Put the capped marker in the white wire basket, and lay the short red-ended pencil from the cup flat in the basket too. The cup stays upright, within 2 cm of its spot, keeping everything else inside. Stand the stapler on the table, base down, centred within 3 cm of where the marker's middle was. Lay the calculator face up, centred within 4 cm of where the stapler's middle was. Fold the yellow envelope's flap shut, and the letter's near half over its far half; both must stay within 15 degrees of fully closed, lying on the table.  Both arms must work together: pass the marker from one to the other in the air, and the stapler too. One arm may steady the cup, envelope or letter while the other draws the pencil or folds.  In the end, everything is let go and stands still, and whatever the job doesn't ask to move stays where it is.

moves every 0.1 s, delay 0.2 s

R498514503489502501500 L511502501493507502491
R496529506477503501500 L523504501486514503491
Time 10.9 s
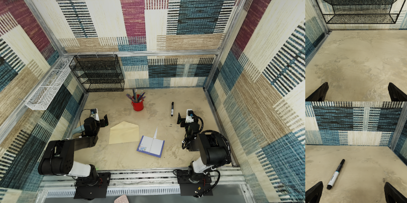C551 R556697380500513599600499501093 L397703381486537592599505513093

R491530515466505502488 L541491508481526506476
R485525521460506503488 L556474514479535507480
R482523522455506503485 L564465516478540508470
R482530516450507503491 L567468510475542508480
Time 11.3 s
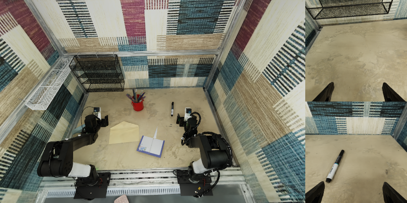C551 R554702384501532595600500499085 L403703383497548588600509499070

R483540510446507502488 L566478503472543509470
R483545504443507502492 L565488499468543510480
R483541501444507501488 L563493497467543510473
R483533500445507501491 L561492495468543510482
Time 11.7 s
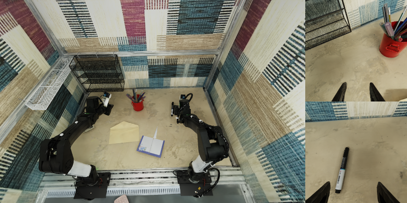C551 R547703398502566575600503494069 L422684394524560576590515459031

R482525500451506502487 L555504498471541509482
R483521498455505502491 L549519500473539508491
R486516494466503502495 L534531497478529506500
R488511495475502501500 L522534495482520504500
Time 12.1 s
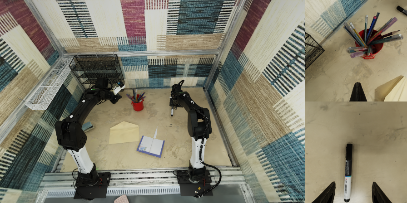C551 R541710411504591540599501487053 L441677405542577548565512425000

R492507485482501501500 L511523485487512502500
R494503483488501500500 L507507487493508500500
R496503480491500500500 L506499488496505499500
R496502486494500500500 L506497491497504498500
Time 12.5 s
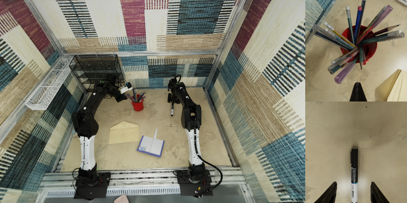C551 R539712415503597522599500484051 L447687407544585529550503414000

R495501490496500500500 L507496493498503498500
R495501491496500500500 L507497494498503497500
R495500493497499500500 L506498495498503498500
R497500496 L504500496
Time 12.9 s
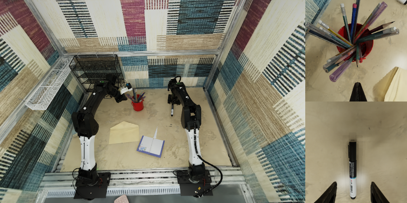C551 R539713412504598518599499483051 L448686406545585526548502412000

L502501498
R501499502 L501505499
R501499502 L500505500
R501499503 L500503501
